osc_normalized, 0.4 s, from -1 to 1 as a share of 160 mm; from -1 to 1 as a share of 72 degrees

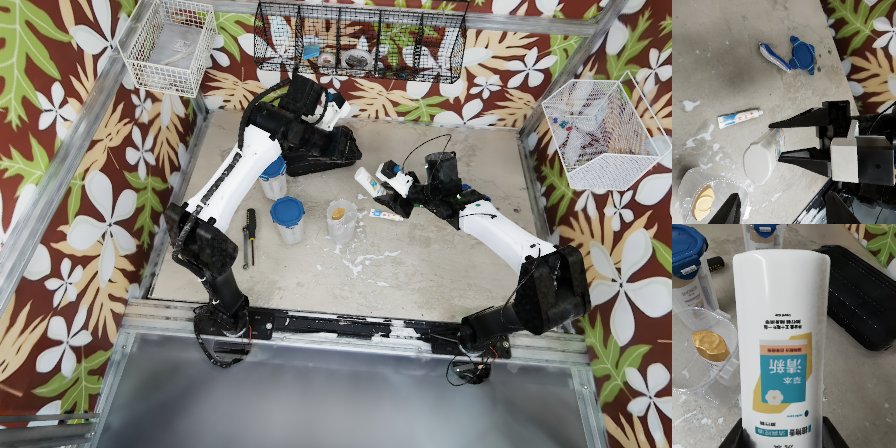R 326 -50 178, 35 76 -54, 93 -36 10, 41. L 342 39 303, 23 -71 -67, -40 -70 60, 47. Camera -178 43 944, 47 2 -88, 7 -100 2

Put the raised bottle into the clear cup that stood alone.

[-0.001, -0.002, -0.010, 0.000, -0.001, 0.001, 0.22, -0.003, -0.002, 0.001, -0.001, -0.001, -0.004, -0.03]
